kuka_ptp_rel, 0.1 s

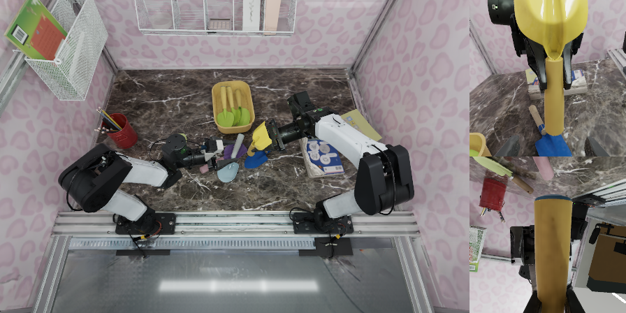R joints 19 80 54 -43 -67 97, 204 -68 191, -18 91 -37, -93 -28 -23, 20. L joints -40 83 17 62 39 18, 201 1 163, 19 -98 -6, -95 -17 -25, 51. Camera -185 -8 877, 46 0 -89, 0 -100 -1

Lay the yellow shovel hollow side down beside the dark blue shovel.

R: PTP_REL {A1 0.00, A2 0.07, A3 0.07, A4 0.02, A5 -0.03, A6 0.31}
R: GRIP(0.0)
L: PTP_REL {A1 0.02, A2 0.07, A3 0.01, A4 0.10, A5 0.01, A6 0.00}
L: GRIP(52.3)
